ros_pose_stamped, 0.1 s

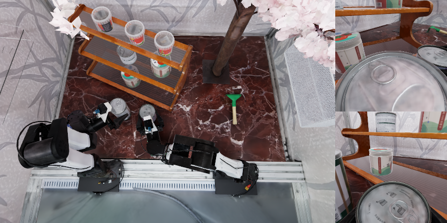R 249 94 70, 97 25 0, 25 -97 2, 74. L 267 221 76, 61 -77 -18, -78 -63 1, 73. Camera 20 -3 855, 29 1 -96, 1 -100 0
right_pose: {position: {x: 0.2487, y: 0.0938, z: 0.0701}, orientation: {x: -0.702, y: -0.099, z: -0.701, w: 0.082}}
right_gripper: {position: 0.0743}
left_pose: {position: {x: 0.2673, y: 0.2205, z: 0.0756}, orientation: {x: 0.695, y: -0.328, z: 0.575, w: 0.281}}
left_gripper: {position: 0.0730}

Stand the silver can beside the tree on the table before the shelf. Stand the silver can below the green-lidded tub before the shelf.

right_pose: {position: {x: 0.2486, y: 0.0935, z: 0.0589}, orientation: {x: -0.706, y: -0.104, z: -0.697, w: 0.072}}
right_gripper: {position: 0.0398}
left_pose: {position: {x: 0.2656, y: 0.2206, z: 0.0670}, orientation: {x: 0.702, y: -0.322, z: 0.567, w: 0.288}}
left_gripper: {position: 0.0382}
